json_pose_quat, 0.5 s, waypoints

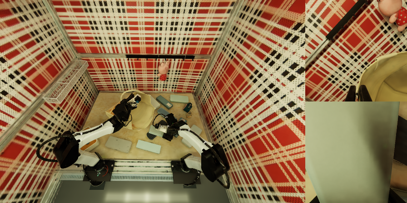R 213 -175 85, 17 24 -96, 94 -33 8, 66. L 395 82 338, 98 -16 8, -6 -70 -71, 5. Camera -121 -65 895, 64 0 -77, 1 -100 1
{"right": {"position": [0.213, -0.175, 0.085], "rotation": [0.047, -0.802, -0.578, -0.139], "gripper": 0.066}, "left": {"position": [0.395, 0.082, 0.338], "rotation": [0.227, -0.603, 0.312, -0.698], "gripper": 0.005}}

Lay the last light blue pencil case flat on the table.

{"right": {"position": [0.166, -0.225, 0.052], "rotation": [0.027, -0.886, -0.460, -0.053], "gripper": 0.027}, "left": {"position": [0.395, 0.080, 0.330], "rotation": [0.222, -0.611, 0.316, -0.691], "gripper": 0.000}}
